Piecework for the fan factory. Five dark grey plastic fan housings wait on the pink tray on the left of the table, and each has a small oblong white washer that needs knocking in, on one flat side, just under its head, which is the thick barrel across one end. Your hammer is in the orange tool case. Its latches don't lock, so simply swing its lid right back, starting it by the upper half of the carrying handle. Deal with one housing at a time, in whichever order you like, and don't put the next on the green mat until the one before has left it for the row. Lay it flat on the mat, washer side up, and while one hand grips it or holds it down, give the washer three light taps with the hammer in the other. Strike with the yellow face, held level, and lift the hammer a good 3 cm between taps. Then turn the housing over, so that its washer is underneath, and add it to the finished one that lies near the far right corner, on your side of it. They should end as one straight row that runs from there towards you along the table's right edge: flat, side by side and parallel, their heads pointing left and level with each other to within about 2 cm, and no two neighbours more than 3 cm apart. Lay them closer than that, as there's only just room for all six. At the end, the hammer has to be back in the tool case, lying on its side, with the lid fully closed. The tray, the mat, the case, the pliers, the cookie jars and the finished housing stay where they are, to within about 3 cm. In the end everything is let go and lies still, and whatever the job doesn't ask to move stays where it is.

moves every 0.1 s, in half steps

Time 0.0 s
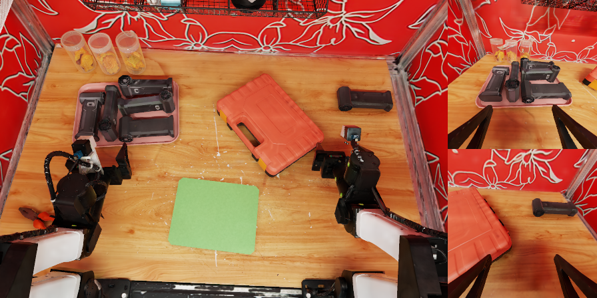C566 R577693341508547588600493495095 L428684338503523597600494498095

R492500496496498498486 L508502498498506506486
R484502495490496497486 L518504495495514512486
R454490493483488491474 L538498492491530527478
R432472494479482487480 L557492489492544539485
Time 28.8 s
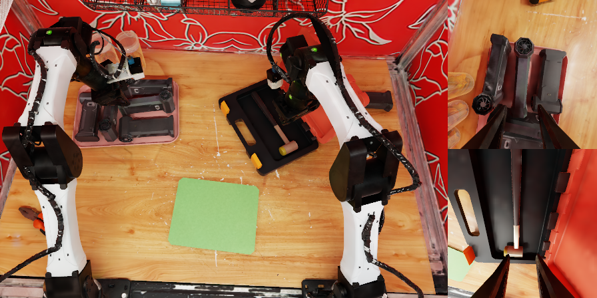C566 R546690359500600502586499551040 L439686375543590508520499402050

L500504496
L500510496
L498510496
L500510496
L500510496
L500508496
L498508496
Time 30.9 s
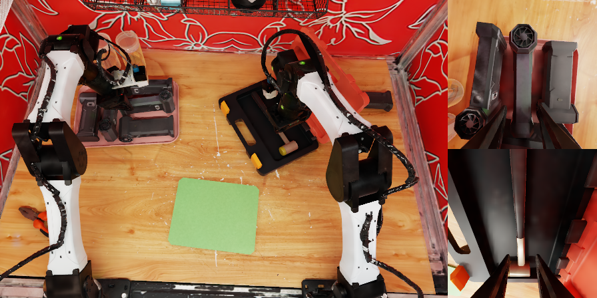C566 R543702358500600501589499546040 L440696376543590504512498401050

R498550496498502500500 L518532505
R498536498 L514522503500502500500
R500524496 L508510506
R500520492 L504504504
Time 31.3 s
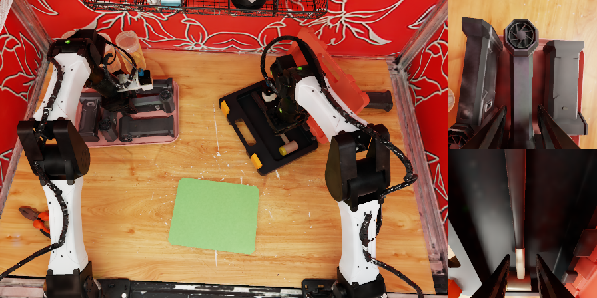C566 R543705359500600502589499546040 L442700376543590502511497401050

R501518490 L504504504
R501516490 L504500504
R501516488 L504500504
R501516488 L504500504
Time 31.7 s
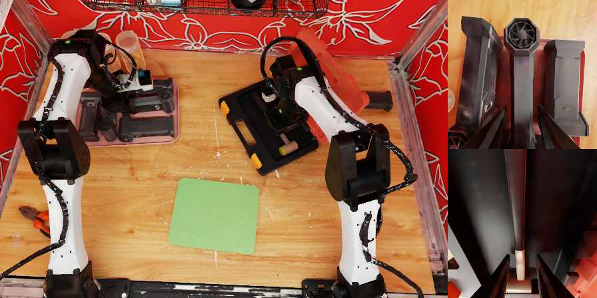C566 R543706358500600502589499546040 L442700377543590502511497401050

R501514488 L502500502
R500508492 L502500502
R500504496
hold
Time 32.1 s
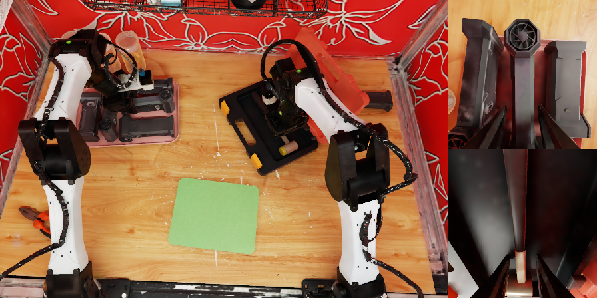C566 R543707357500600500589499546040 L442700377543590503511498401050

hold
hold
R500500500500500500460 L500500498500500500460
R500500500500500500460 L500500498500500500460
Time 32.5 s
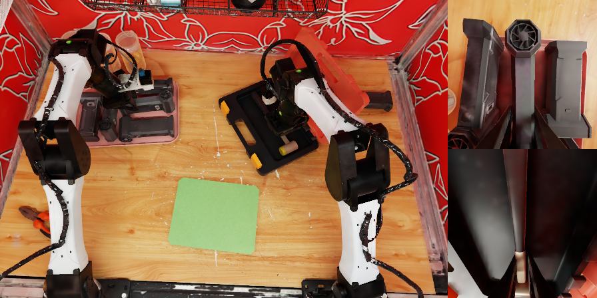C566 R543707357500600500589500546015 L442700377543590503511498401031

R500500500500500498482 L500500498498500500467
R502500500500500498488 L500500498498500500471
R502500500500500498488 L500500500500500500471
R502500500500500498488 L500500500500500500470
hold
L500500498
R502496498 L500494498
R502492498 L502490498
R502478496498502498490 L504470498502500500490
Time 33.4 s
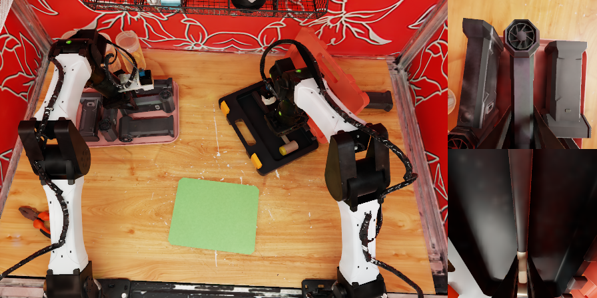C566 R543707357500600500589500546012 L443700377543590503511498401030

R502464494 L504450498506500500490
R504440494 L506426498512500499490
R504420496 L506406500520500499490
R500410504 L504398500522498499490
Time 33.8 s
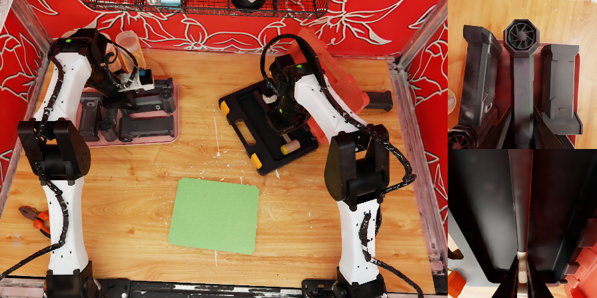C566 R543702357502600498589499545012 L443697376543590503511498401030

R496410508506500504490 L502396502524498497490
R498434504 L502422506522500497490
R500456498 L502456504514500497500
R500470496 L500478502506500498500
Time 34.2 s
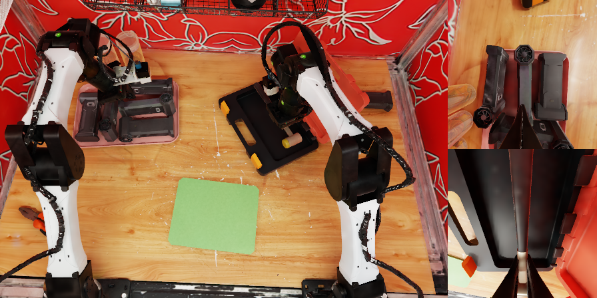C566 R543696357502600498589499545012 L443688375543590509511505401000

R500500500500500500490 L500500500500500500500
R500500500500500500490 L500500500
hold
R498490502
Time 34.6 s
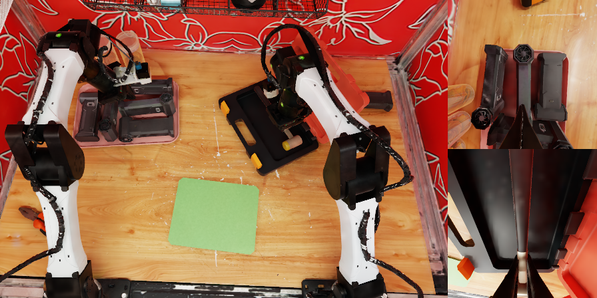C566 R544698357503600496589499545012 L443689375543590508511504401000

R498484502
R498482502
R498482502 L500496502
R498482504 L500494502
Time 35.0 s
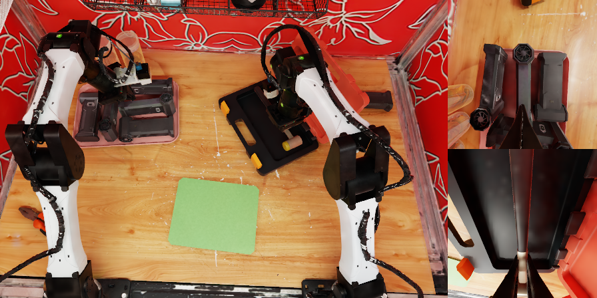C566 R544698356503600496589499545012 L443689375543590508511504401000

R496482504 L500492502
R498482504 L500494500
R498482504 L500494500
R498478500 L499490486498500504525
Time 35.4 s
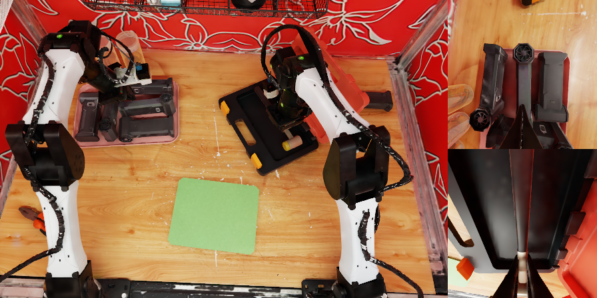C566 R544698356503600496589499545012 L443690375543590508511504401003

R498474498 L499484474497500510525
R497460482504508502490 L505474442493500524540
R496448468504516502490 L509462417490500539535
R494440434504534502490 L524470421491500555524
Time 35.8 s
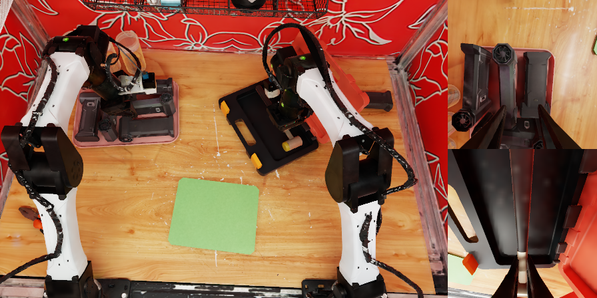C566 R543695354503600497591499541012 L447688366534594503509499400055

R491440408504550502490 L532484436492502565507
R495446382502568500490 L528516466491500561500
R497450376504582500490 L517540489489498555500
R515452373506590500490 L494534504492494539500
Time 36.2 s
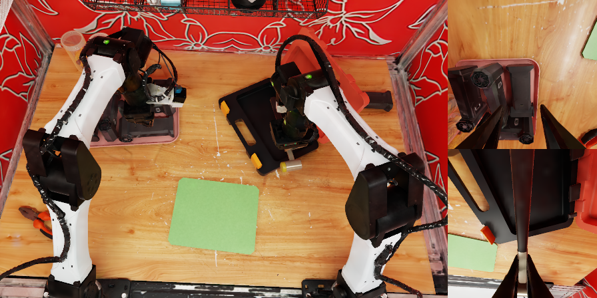C566 R543686334503600495599498513012 L458688360510599500503500400059

R529454372506594500490 L479530511493492524500
R545458379506598498490 L472520500493492516500
R552462385506598498490 L476510501497494510500
R552476397502600496490 L480510503496496508500
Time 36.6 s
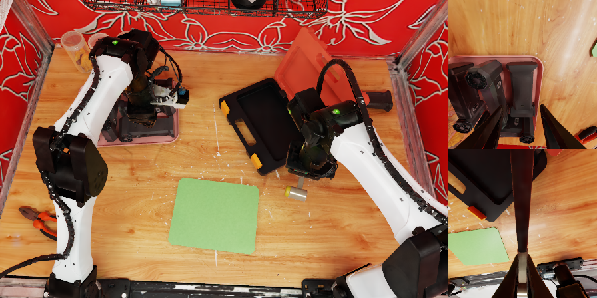C566 R549678314500600499595499468012 L457690360505600499505499400059

R553488407500602496490 L482510503496496508500
R546504433498602494490 L482510503496496508500
R541516452498602494490 L484510501496498506500
R535530478500602494490 L488510499
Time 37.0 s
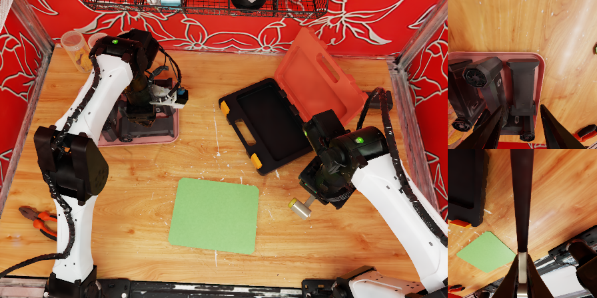C566 R555678302500600498570499429012 L455691361502600498506498400059

R528540496502602494490 L494506500
R520554527504602494490 L498502500
R513564549506602494490
R508574564506594494490
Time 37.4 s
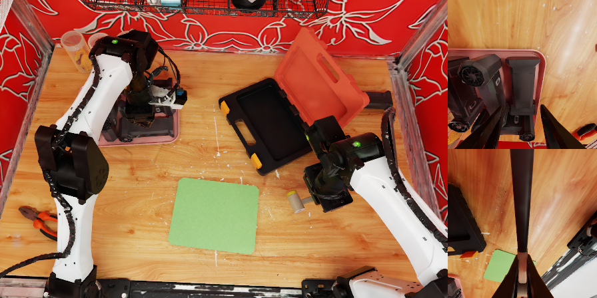C566 R557685304500600498529498404012 L455692361501600497507497400059

R504578570504586494490
R505564558504564494490
R507548546502546494490
R509528526502528494490
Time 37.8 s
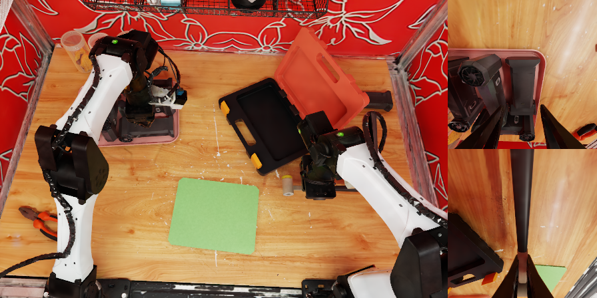C566 R556694312500600499499499400012 L455692361501600497507497400059

R513518511500516492490
R514512505500510492490
R514510501498506492490
R514510499496504492490
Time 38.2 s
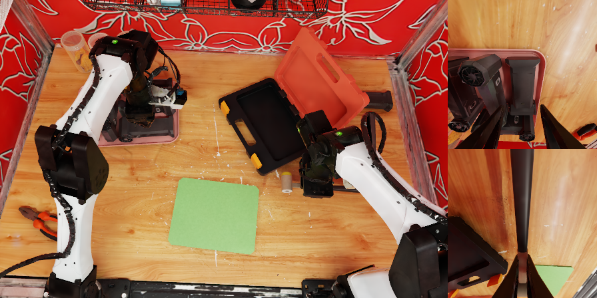C566 R556694313500600500495500400012 L455692361501600497507497400059

R514510499496504492490
R514510499496502492490
R510506499498502494490
R506502498
